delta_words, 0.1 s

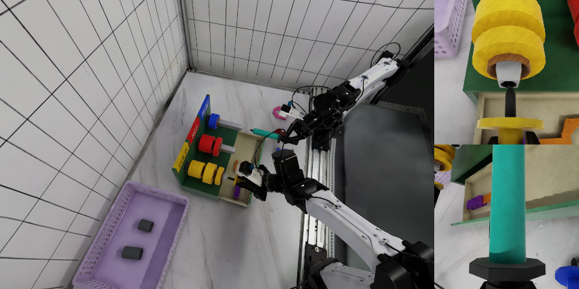R 266 672 414, -74 56 -38, 21 72 66, 25. L 80 672 241, -77 59 24, 30 1 95, 15. Camera 798, 0 86 50, 100 1 0

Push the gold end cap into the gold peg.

R right 0 tipaway 0 close 25 L right 1 up 2 near 1 tipaway 0 close 15
